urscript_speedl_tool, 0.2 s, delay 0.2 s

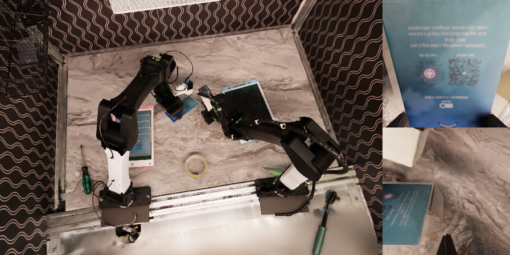R 38 851 375, -48 61 62, 78 -2 62, 0. L -81 839 337, 27 91 -31, 57 -41 -71, 75. Camera 918, -1 95 31, 100 2 0

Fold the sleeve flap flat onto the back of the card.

speedl(in_tool([0.001, 0.002, -0.002, 0.01, 0.00, 0.01]), a=5) # right
rq_move(255) # right
speedl(in_tool([0.000, 0.000, 0.000, 0.00, 0.00, 0.00]), a=5) # left
rq_move(84) # left
